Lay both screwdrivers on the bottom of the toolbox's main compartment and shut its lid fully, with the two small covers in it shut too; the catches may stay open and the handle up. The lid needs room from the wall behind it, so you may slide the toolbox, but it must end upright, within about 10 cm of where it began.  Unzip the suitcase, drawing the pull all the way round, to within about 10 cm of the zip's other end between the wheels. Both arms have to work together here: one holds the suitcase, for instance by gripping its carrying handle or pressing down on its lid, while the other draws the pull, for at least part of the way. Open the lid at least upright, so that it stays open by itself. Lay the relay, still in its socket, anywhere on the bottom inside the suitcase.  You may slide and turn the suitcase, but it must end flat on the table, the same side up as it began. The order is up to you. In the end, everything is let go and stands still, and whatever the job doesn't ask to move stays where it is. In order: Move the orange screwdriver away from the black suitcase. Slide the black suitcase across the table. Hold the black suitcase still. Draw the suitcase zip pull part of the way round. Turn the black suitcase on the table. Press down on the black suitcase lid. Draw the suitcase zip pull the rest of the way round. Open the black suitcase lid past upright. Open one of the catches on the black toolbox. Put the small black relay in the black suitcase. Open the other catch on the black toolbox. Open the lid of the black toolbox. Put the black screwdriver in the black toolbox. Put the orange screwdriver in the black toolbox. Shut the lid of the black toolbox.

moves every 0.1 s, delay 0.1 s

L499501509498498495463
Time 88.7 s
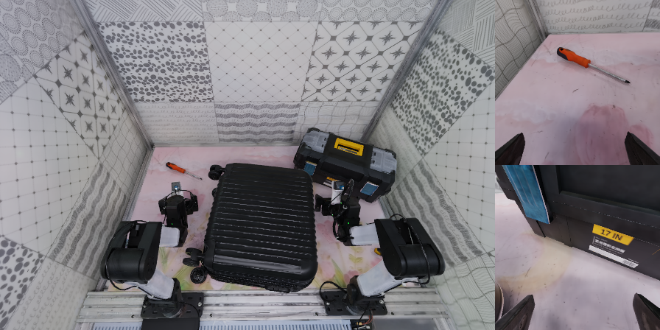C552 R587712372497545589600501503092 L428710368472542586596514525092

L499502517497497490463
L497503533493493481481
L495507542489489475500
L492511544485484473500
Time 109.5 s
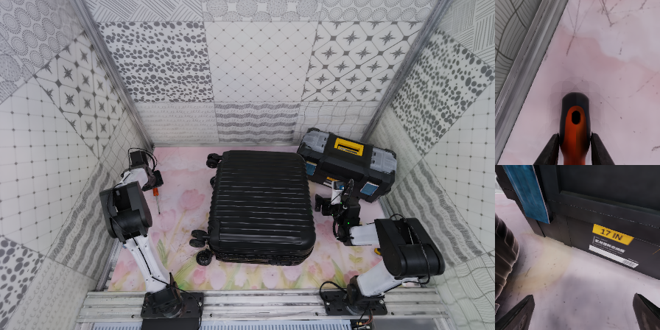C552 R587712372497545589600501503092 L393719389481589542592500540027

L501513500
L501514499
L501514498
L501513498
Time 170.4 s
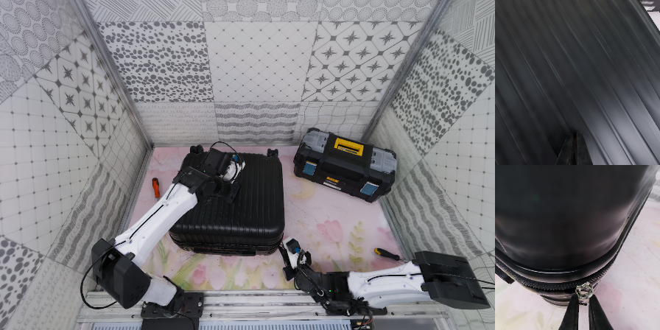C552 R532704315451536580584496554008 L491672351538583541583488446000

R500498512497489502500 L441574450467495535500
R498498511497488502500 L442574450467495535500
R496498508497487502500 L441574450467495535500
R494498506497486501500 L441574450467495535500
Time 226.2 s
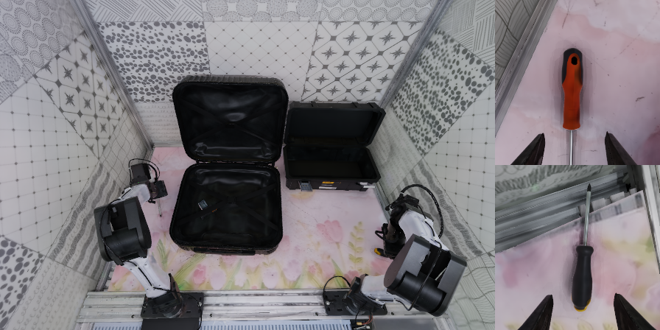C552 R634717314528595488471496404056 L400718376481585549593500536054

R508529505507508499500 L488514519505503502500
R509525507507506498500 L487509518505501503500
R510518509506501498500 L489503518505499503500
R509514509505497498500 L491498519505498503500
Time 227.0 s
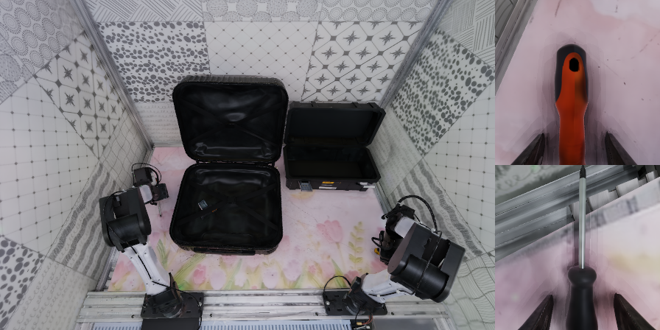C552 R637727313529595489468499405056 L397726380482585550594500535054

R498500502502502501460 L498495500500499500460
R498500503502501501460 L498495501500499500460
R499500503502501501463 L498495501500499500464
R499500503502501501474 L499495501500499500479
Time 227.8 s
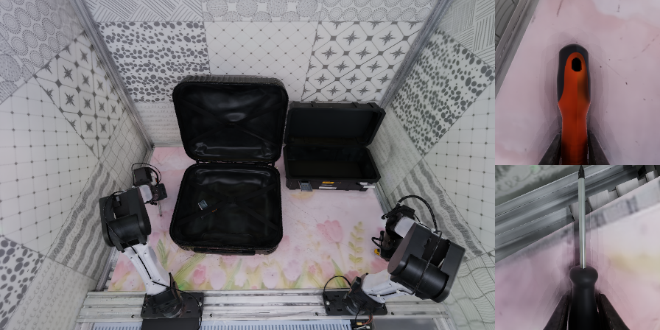C552 R637727313529595489467499406026 L397726379481585549594500535021

R498489504 L500482500
R497477504 L500470498
R496455504 L502447495
R498437504 L502425495504500501490
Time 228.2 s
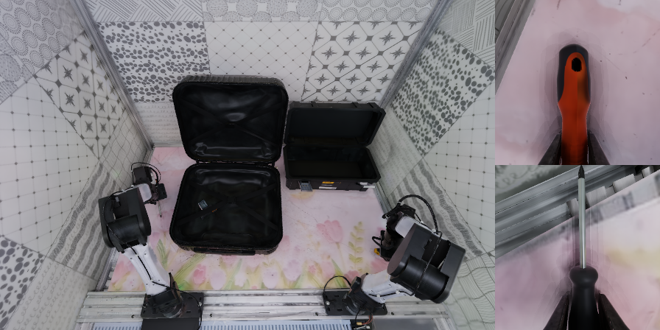C552 R636724313527596489466499406026 L398725377483587546593500536021

R496427502 L503410497506500502490
R491427497 L506409496506501502490
R482436505496496502490 L530427491504503497490
R475443515496492503490 L552445487502506492490
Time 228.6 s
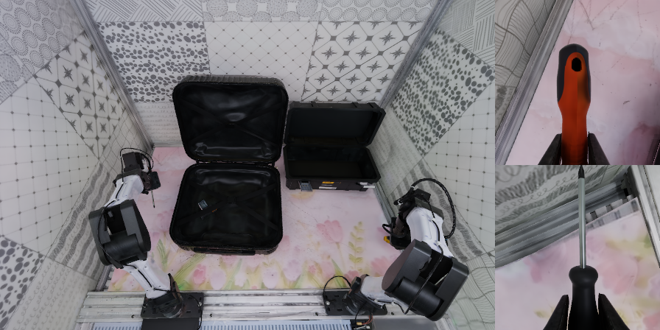C552 R636700318530595494466505406026 L399696377481584551593499536021

R464462535496486504490 L576461484501510488490
R458479549496482505490 L587467484503511485490
R451492557497482504490 L590468484505511483490
R450493560499483503490 L589470482505511481490
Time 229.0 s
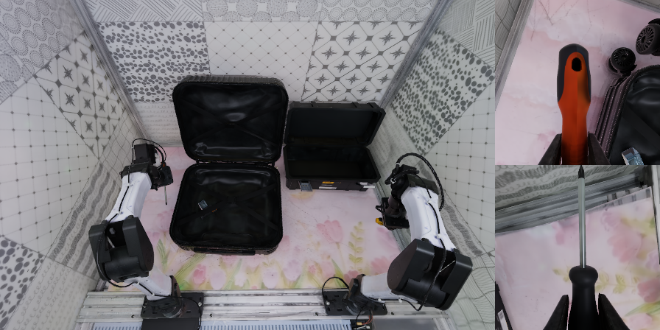C552 R625691332527596497484502401026 L421687373495586551596490526021

R451489562503486501490 L589476481503511480490
R452486564505487500490 L589479482502511480490
R454486565507490499490 L591481485502512480490
R454487565509491498490 L592481488502512480490
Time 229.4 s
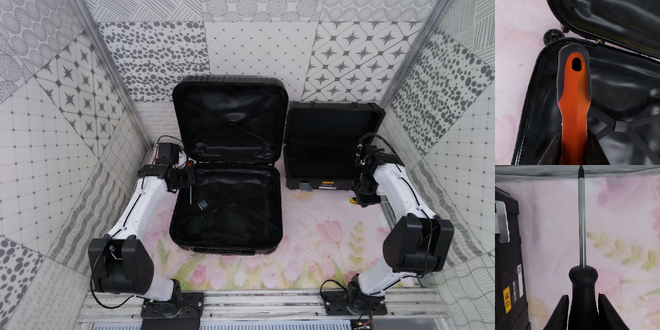C552 R604689356524597506505505400026 L454679367520583551595471510021

R457486567511494498490 L592480493503512480490
R460486569513495497490 L593478499504511480490
R464485573515498497490 L594476505505511480490
R468485575517499496490 L596476510506510479490
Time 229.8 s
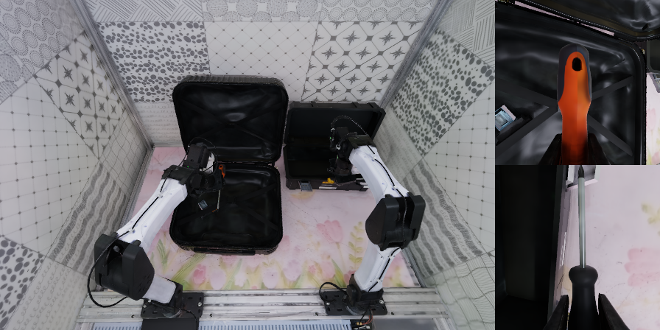C552 R588686379522596519513517402026 L484677362540580544590456497021

R472485572518501496490 L594479507505510480490
R476486568519502495490 L593480504505510480490
R484488552516503495490 L577480503505508482490
R490490541514503496490 L562479504506506484490
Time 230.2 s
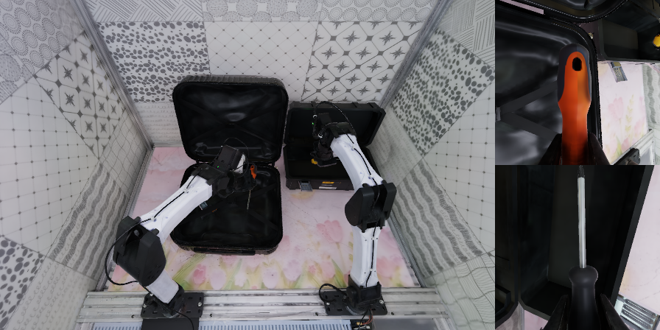C552 R578684398521592534514531406026 L508677361554575538583445489021

R497491524509503496490 L538480507506503487490
R502491515507502496490 L522480510506501490490
R503492509505502496490 L512481511506500492490
R503494506504501496490 L510483511506500493490
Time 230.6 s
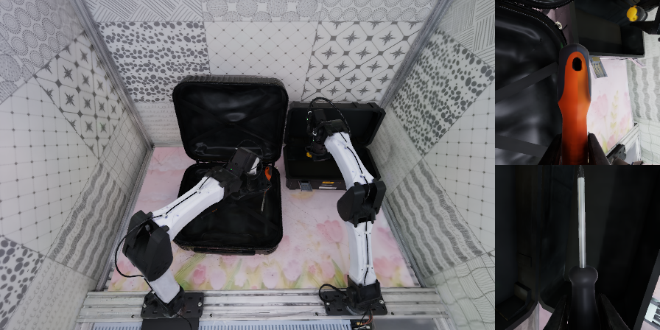C552 R576683405522589539512537408026 L519676359561571536579440487021

R502494506504501496490 L510484510506501494490
R502494506504501496490 L510485509506501494490
R501494505503500497490 L508486508506501495490
R501495505503500498490 L506490506505501496490
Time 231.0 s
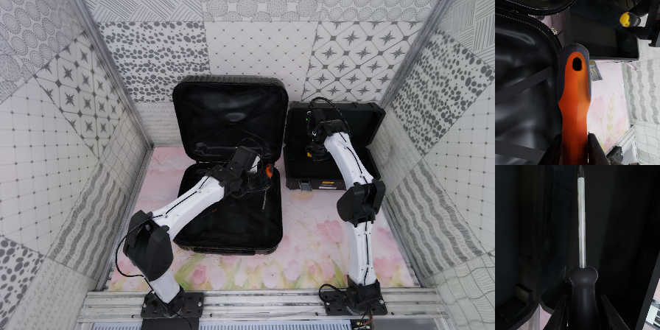C552 R576683405525588540512538408026 L520673361563568538576437485021

R501497504 L503494504503501498490
R501500502 L502497502
hold
hold
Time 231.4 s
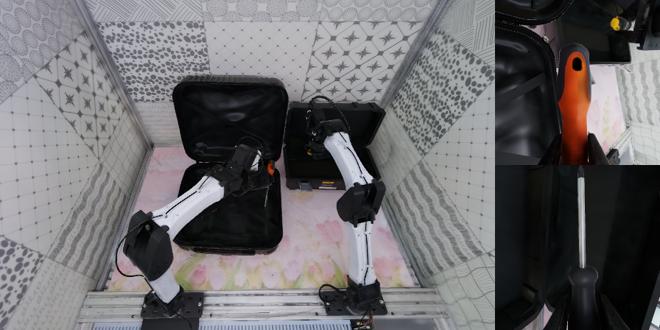C552 R577681406526587543512541409026 L522671362565565539575436483021

L499502500
R500502499 L499502499
R500502499
R500502499
R500502499
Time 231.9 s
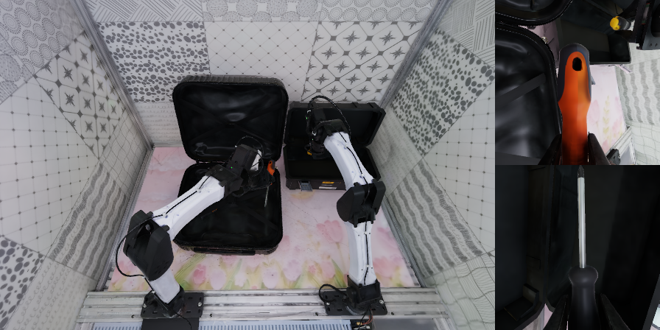C552 R576681406526587543512541410026 L522671362565565539575436483021

R500502499
R500502499
R500502499
hold
hold
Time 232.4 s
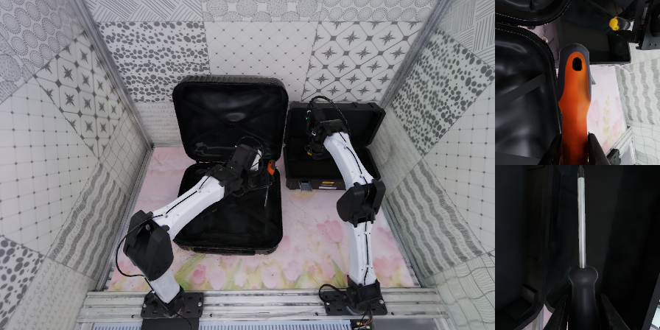C552 R577682406526587542513540409026 L522671362565565539575436482021

hold
R499510502
R499519505
R498535511
R497542517503500501490
R496548523505500502490
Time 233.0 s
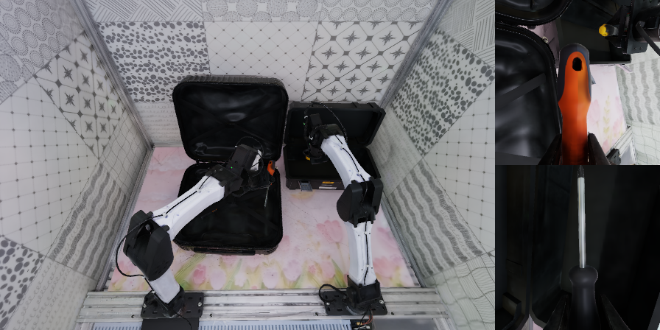C552 R577694406527589538513535407026 L522672362565565539575436482021

R496550526506500502490
R496549529506500502490
R496547528505500502490
R496542525505500502490
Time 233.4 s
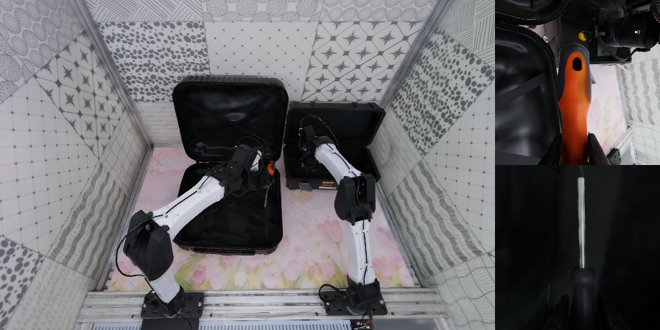C552 R575711412527588539513536408026 L521672362565565539575436482021

R497537521505500502490
R497526517504500502490
R498518515504500502490
R499508511503500502490
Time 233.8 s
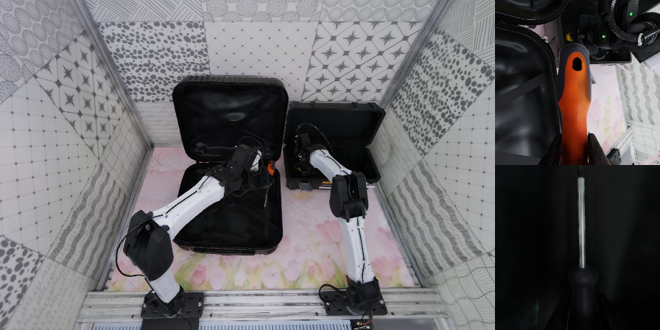C552 R574723415527588540514537408026 L521672362565565539575436482021

R499500509503500502490
R500497507503500502518
R500497506502500502518
R500497505502500501517
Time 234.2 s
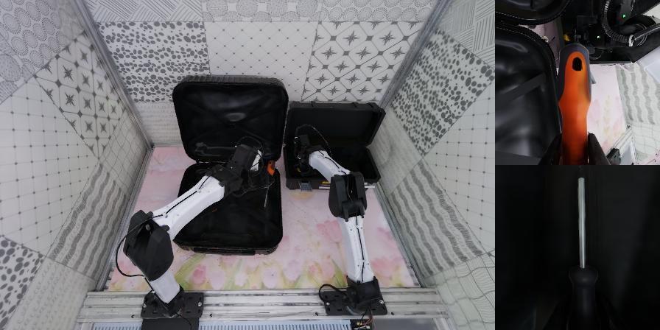C552 R574723418526587543513541410042 L521672362565565539575436482021

hold
hold
hold
R501489496
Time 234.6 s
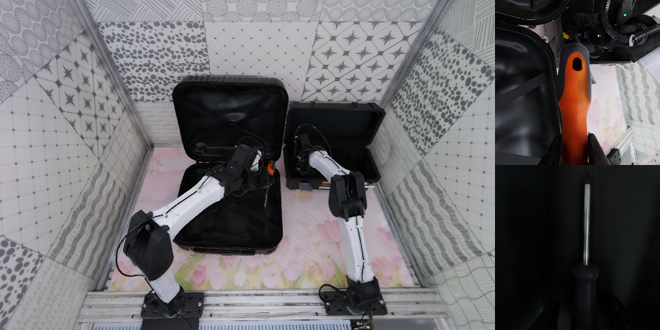C552 R574723418526587543513541410043 L521672362565565539575436482021

R502477492
R502460487
R502444484
R502418481503500501500
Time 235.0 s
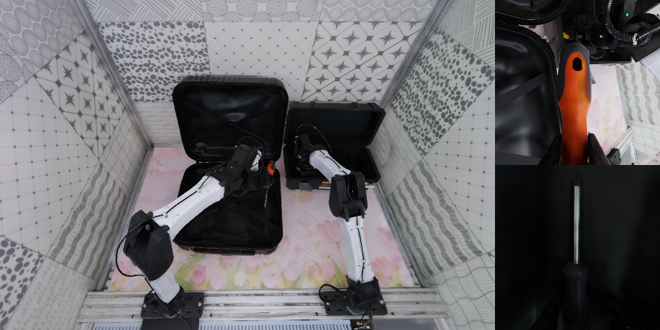C552 R574722415526588539514536408043 L521672362565565539575436483021

R501400479505500501500
R487399469502488505521
R474407457499477509521
R459426446496465511511
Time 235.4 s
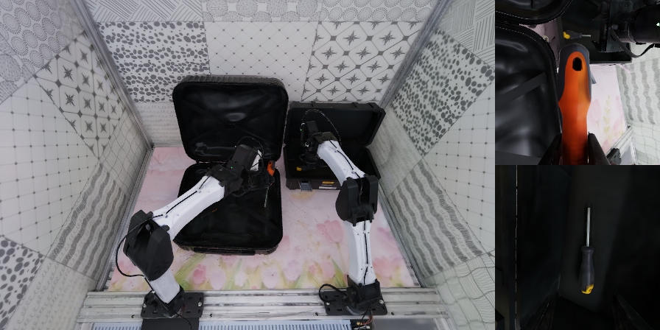C552 R573693408519589542518539410064 L521672362565566539575436483021

R447440443496457512500
R436454444498451510500
R430460448502448509500
R429463453507448507500
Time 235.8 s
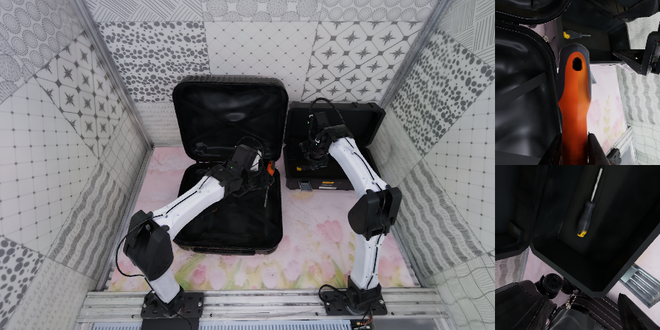C552 R558677392491591541550540423064 L521672362565566539575436483021

R429462456512448507500
R431461460517450506500
R432460463521452506500
R444463472521461506500
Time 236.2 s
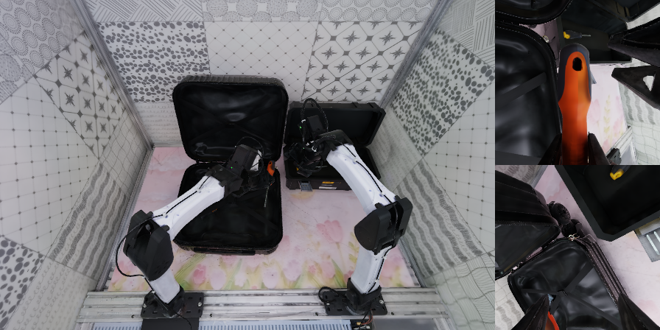C552 R538669377467587537578547459064 L521672362565566539575436483021

R455467478520468506500
R473474489515480505500
R484480495511488504500
R490482499509494503500
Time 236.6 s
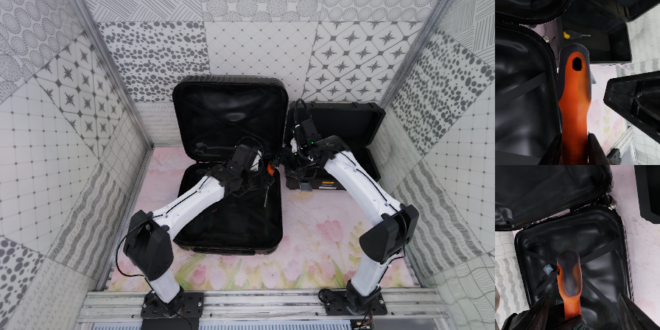C552 R529665372455582536583553484064 L521672362565566539575436483021

R492483499508496503500
R493484499507497504500
R493484499507498504500
R494485499506498503500
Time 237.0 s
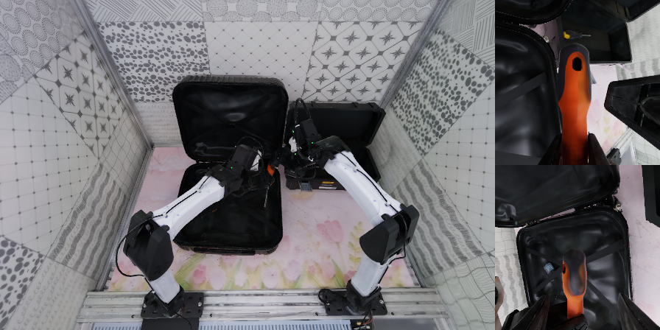C552 R528664372454580537583554487064 L521672362565566539575436483021

R496489500504499502500
R498495501
hold
hold
